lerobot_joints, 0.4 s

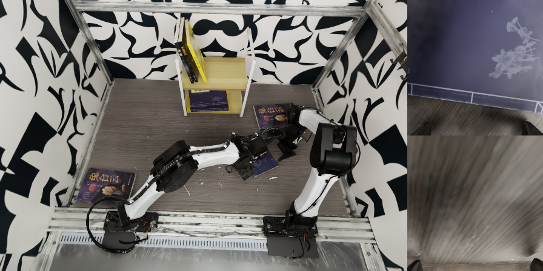R joints -4 115 77 -61 -14 58, 324 -289 19, -14 26 -95, -90 -44 1, 90. L joints -60 131 102 -44 -3 -5, 241 -134 16, 17 -20 -96, -83 -56 -3, 78. Camera -125 38 904, 50 0 -86, 3 -100 2
{"right_j1.pos": -3.6, "right_j2.pos": 114.9, "right_j3.pos": 76.5, "right_j4.pos": -61.2, "right_j5.pos": -14.1, "right_j6.pos": 58.1, "right_grip.pos": 99, "left_j1.pos": -60.3, "left_j2.pos": 131.1, "left_j3.pos": 101.9, "left_j4.pos": -43.7, "left_j5.pos": -2.8, "left_j6.pos": -5.1, "left_grip.pos": 86}

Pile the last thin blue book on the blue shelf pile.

{"right_j1.pos": -2.1, "right_j2.pos": 114.0, "right_j3.pos": 73.7, "right_j4.pos": -59.1, "right_j5.pos": -15.2, "right_j6.pos": 59.8, "right_grip.pos": 99, "left_j1.pos": -60.1, "left_j2.pos": 132.7, "left_j3.pos": 100.2, "left_j4.pos": -40.0, "left_j5.pos": -2.8, "left_j6.pos": -5.2, "left_grip.pos": 85}
